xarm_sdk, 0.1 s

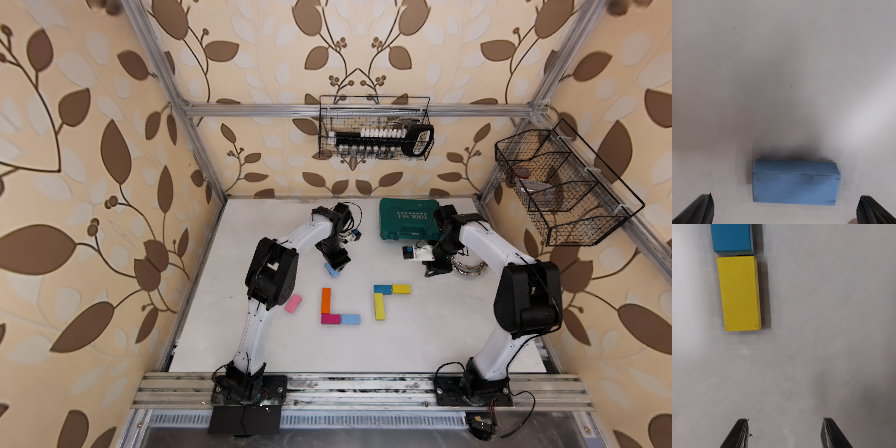R 336 -229 95, 4 20 -98, 100 -6 3, 39. L 396 81 50, 6 -5 -100, -82 -57 -2, 81. Camera -127 59 889, 63 1 -77, 1 -100 -1
right.set_servo_cartesian([336.3, -228.5, 94.6, 178.4, -11.9, 87.0])
right.set_gripper_position(362)
left.set_servo_cartesian([395.5, 80.5, 49.7, -178.9, -4.4, -55.1])
left.set_gripper_position(744)

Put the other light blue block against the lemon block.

right.set_servo_cartesian([344.2, -252.9, 87.2, 180.1, -11.9, 89.5])
right.set_gripper_position(364)
left.set_servo_cartesian([384.5, 88.0, 41.7, -179.9, 0.2, -56.7])
left.set_gripper_position(746)
